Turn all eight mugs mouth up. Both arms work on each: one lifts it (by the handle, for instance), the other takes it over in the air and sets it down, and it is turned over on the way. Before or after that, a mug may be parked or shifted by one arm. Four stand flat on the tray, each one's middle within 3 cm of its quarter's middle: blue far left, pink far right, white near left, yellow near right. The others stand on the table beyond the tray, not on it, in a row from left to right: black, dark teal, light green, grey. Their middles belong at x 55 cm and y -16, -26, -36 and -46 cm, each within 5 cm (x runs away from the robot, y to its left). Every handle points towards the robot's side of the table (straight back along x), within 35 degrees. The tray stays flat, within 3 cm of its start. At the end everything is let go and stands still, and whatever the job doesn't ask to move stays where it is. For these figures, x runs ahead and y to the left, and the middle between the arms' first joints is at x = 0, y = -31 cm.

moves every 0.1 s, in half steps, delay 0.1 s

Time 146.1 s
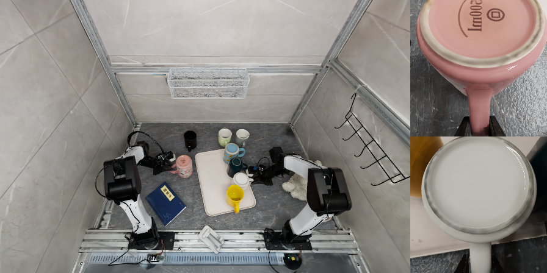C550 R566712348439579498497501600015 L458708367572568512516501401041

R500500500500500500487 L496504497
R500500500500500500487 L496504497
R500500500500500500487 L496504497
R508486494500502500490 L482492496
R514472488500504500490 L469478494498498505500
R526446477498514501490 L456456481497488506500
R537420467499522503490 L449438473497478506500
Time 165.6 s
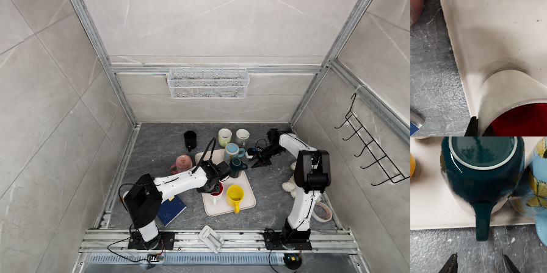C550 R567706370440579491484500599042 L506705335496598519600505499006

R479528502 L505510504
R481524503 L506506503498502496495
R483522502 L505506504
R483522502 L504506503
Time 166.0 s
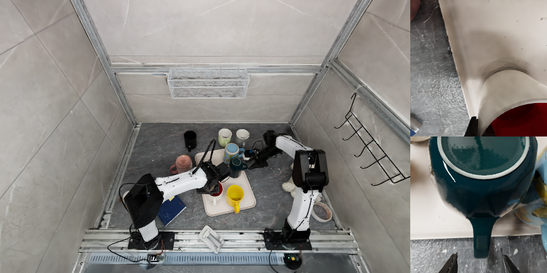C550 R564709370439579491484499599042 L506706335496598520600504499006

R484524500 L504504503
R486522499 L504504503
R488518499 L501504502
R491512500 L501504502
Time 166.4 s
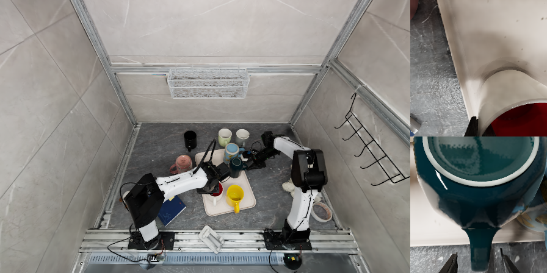C550 R562711370439579491485499599042 L506706335496598520600504499006

R494510501
R495508498
R496508497
R496508497
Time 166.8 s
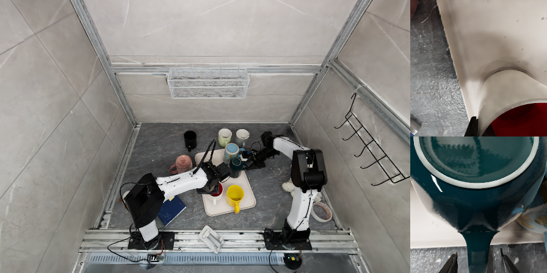C550 R562711371439579492485499599042 L506707335496598520600504499006

R497506499
hold
hold
hold
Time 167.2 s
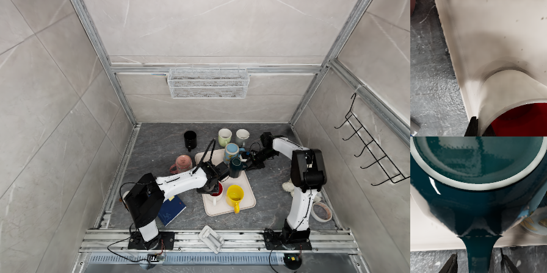C550 R562712370439579492485499599042 L506707335497598519600503499006

hold
R500500500498500501460 L502500499500500500529
R502500499498500501460 L502500499500500500529
R502500499498500501479 L499500498500500500521
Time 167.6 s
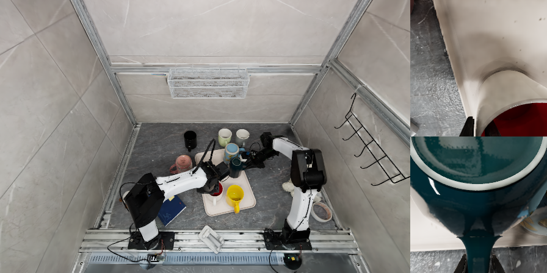C550 R562712370439579492485499599014 L507707336498598519600502499033

R502498499500500500487 L496500497
R502498499500500500487 L496500497
R502498499500500500487 L496500497
R496484493500502500490 L495480496
R491470487500506500490 L496462493
R482442475498514501490 L496424493501498497500
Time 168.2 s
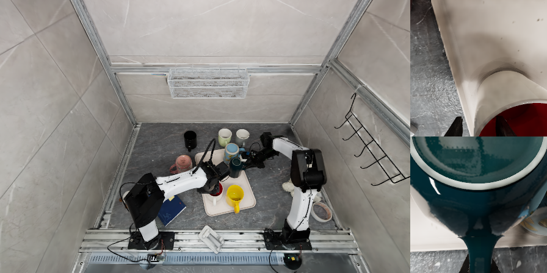C550 R562712370439579492486499599014 L506706335497598518600503499033

R472414465497522499490 L496390493505498493500
R459392461499530503490 L486398496509496479500
R448378466501536506490 L477422494511494469500
R456392478504536507490 L473458492508496473500
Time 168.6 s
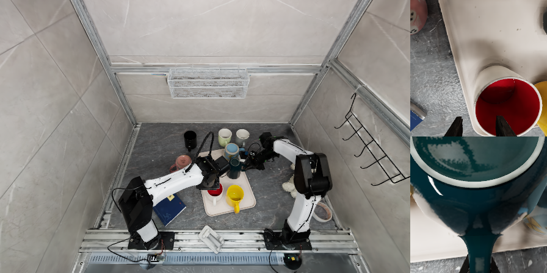C550 R557704363441580495497504600014 L506691335507597524600493499033

R454404490504544512490 L475478500508496468500
R448416496503550514490 L486482508512496459500
R438416499503554519490 L489476513517496450500
R432406504507556521490 L493464517523496445500
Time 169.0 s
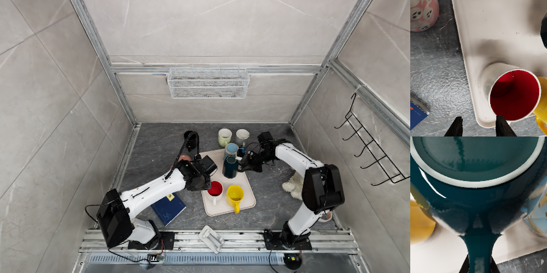C550 R550696357440580501517511598014 L498690334520594527597478504033

R432398513510556527490 L502456521525498441500
R434394517511558533490 L505458522525500441500
R438392519511556537490 L506456524525500441500
R439390521510556540490 L509452525525500441500
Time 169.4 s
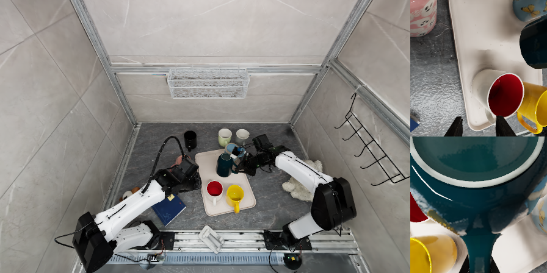C550 R541689353437576512540519590014 L494686336541583538588453506033

R441384525512552544490 L511446526527502440500
R442380527514550547490 L514442526527502440500
R446374526514548552490 L514438526529502439500
R448370525516546555490 L514434526529502439500
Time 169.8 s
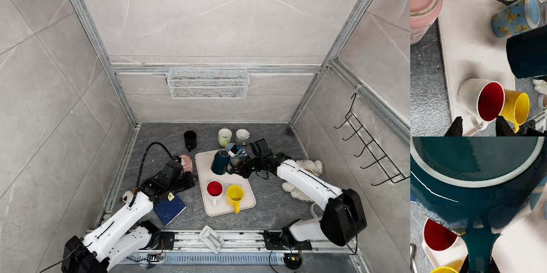C550 R534683350432571521557532576014 L491683338559566547573432505033

R452364525515544558490 L514430526531502438500
R454358524517542561490 L514424526531502438500
R459352524516538564490 L514420526532502437500
R462348522517536566490 L514416526532502437500
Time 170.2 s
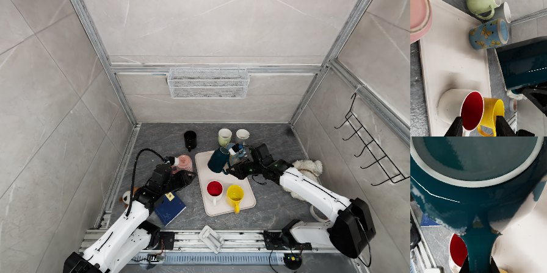C550 R529677347427562528564549560014 L490679342571545555553415501033

R470360529523528556490 L514424518528504451500
R473356526523526556490 L511420517529504453500
R476352522523526560490 L509416518531502452500
R478344514520526567490 L506422520530500450500
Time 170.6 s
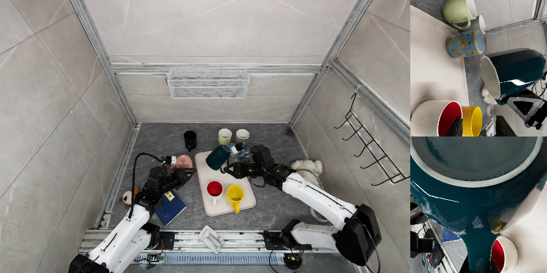C550 R526672346422553533563563546014 L491673345577524559533406495033

R482350517526520557490 L507434512526500464500
R484342517525520559490 L504428512528500463500
R486354521532516551490 L501434506526500473500
R489350513527516556490 L500436509526500468500
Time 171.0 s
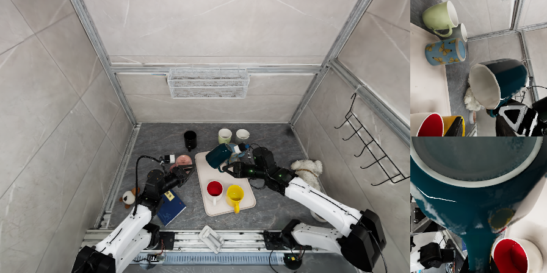C550 R525667344418544536556575535014 L491669347578509561518402490033

R490344507524516562490 L501436511525500466500
R494350510527514556490 L499444507523500472500
R491342509526514561490 L504432512526498468500
R492350511533510553490 L503432505524498473500
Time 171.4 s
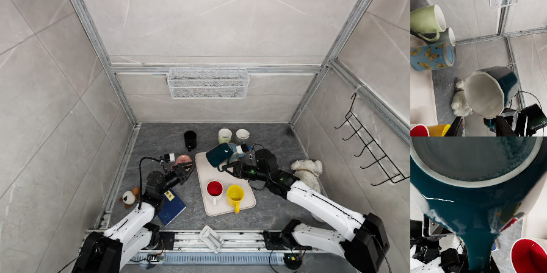C550 R524663343415537538547585524014 L492666350578497562507401487033

R489344506529510559490 L508428514524498469500
R492350506532508551490 L504436507523498474500
R483352511533508550490 L508434511524498476500
R479354516535508549490 L509428513524496476500
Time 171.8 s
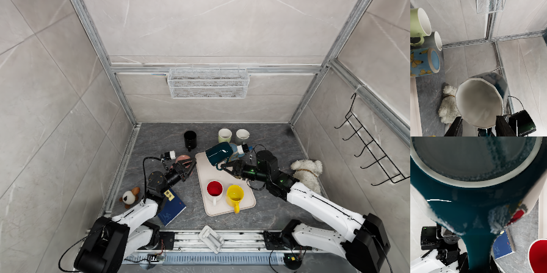C550 R522660343413530539539591517014 L493663353577488563498401484033

R474358519536508547490 L512426514524496476500
R476366522535508545490 L510424515523496479500
R483368523536510542490 L505426513522496482500
R487364523538510541490 L504432512520496482500
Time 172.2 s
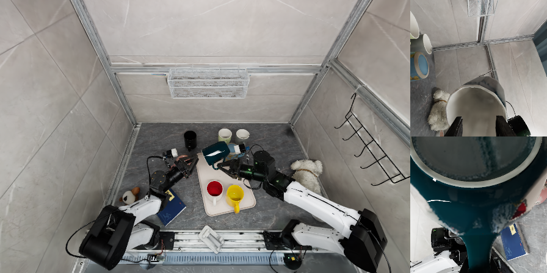C550 R517660343411526537533594513014 L495659355575481564492402480033

R489360522540510542490 L505440509518498483500
R487358523540510542490 L506446508517498484500
R487358523540510542490 L506446508517498484500
R492358520541510539490 L505448504518498486500
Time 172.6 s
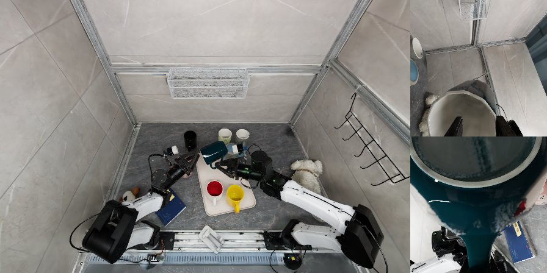C550 R515660344410524537529595510014 L496656358573477564488403479033

R496356518543510538490 L503452501517498489500
R500354516545510537490 L499458498515500490500
R501356515546510535490 L500460496514500492500
R501358515546510535490 L501462497514500492500
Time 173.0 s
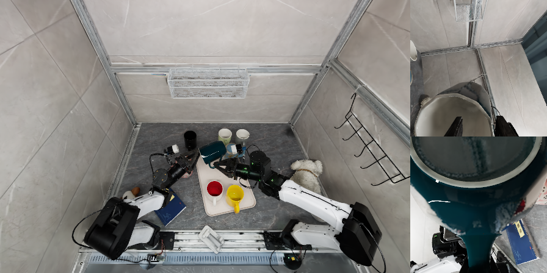C550 R514659344410523537528595510014 L496655358572474564486404477033

R501358515546510535490 L501464497512500493500
R503362514545508533490 L501468497511500494500
R503374510541506530490 L501482497507500496500
R505398504535504527490 L499492498
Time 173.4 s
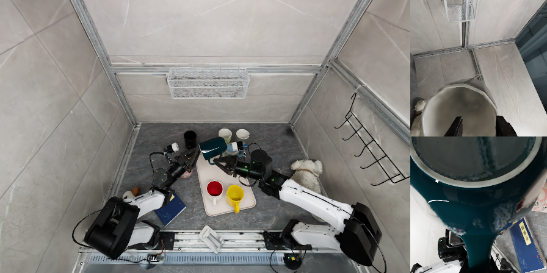C550 R514651346410514542523596517014 L496651358572469563484405472033

R503426501526502520490
R500454500518500513490
R498472501512500510490
R498482501508500507490
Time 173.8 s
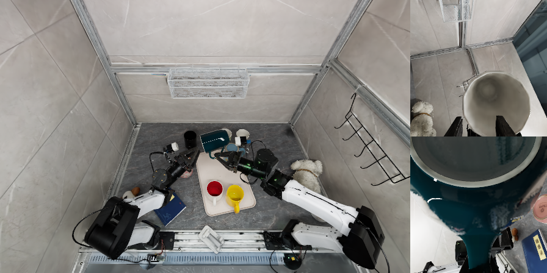C550 R515643347410504544517595526014 L496650358571468562483406471033

R498488501505500504490
hold
R498506501
R500508500
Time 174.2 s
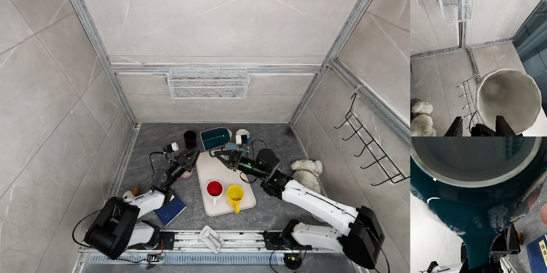C550 R514641347410500544514595529014 L496650358571468562483406471033

R500508500
R500508500
R500508500
R500508500
R500508500
R500508500
R500508500
R500508500 L516492512
R500508500 L527484522501500497500
R500508500 L533476528
R500508500 L527480526
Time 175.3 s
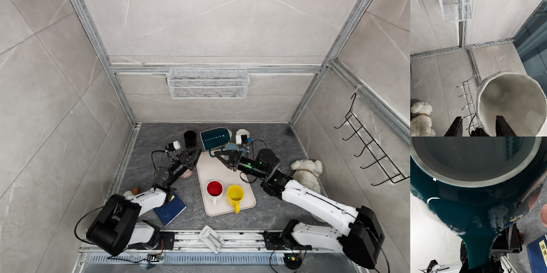C550 R514641347410500544514595529014 L500648360572468562482406472033

R500508500 L516486517
R500506500 L514490513
R500506500 L513492511
R500504500 L514492513
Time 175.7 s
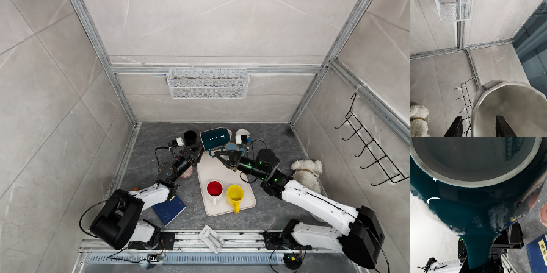C550 R514641347410501544515595528014 L503646363571468562481406472033

L514492513
L516492512
L516494512
L514492509
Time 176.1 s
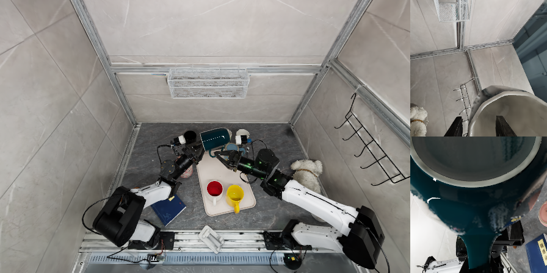C550 R514641347410501544515595528014 L505645365571467562481406472033

L508496507503500501495
L504498503503500501495
hold
L502494499
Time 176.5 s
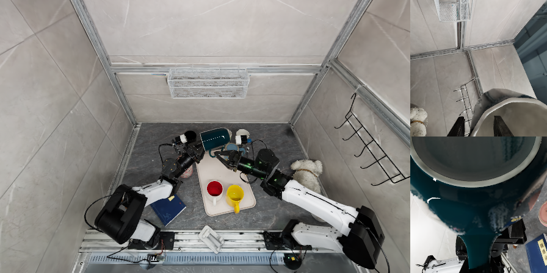C550 R514641347410501544515595528014 L506646366571468563481406473029

L501494497
L501494497
L501494497504500500471
L501494497504500500471
L501492497504500500489
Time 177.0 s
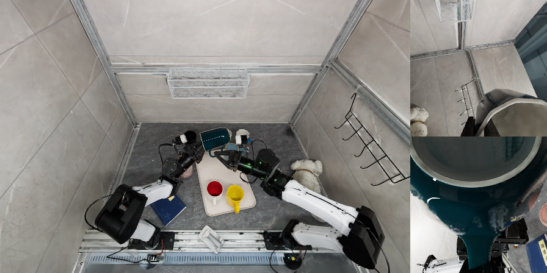C550 R514640347410500544513595527014 L506646366572469562485406471009

R500510500 L498488496500502496492
R499510498 L498488496499502494493
R499510498 L498488496498502492493
R499510498 L498488496498502492493
R500510500 L498488496499502494493
R500510500 L498488496499502494493
R498510501 L498488496499502494493
R498510501 L498488496499502494493
R498510501 L496490497499502494493
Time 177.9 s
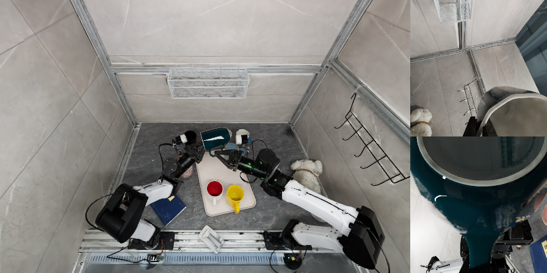C550 R514640347410499544513595528014 L506646366572469562485406470008

R498512501 L499490498
R500512500 L499492498
R501514502 L497492499
R501514502 L497492499
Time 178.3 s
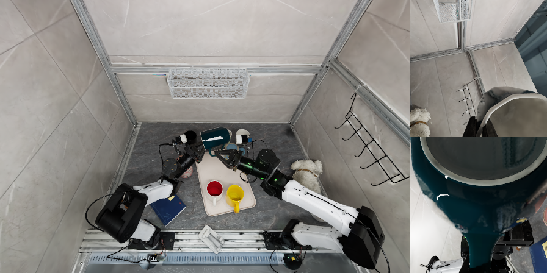C550 R514640347410499544513595529014 L506646366571468562484406471008

R498514501 L497494499
R497514499 L499494498
R498514501 L501494497
R501514502 L499494498
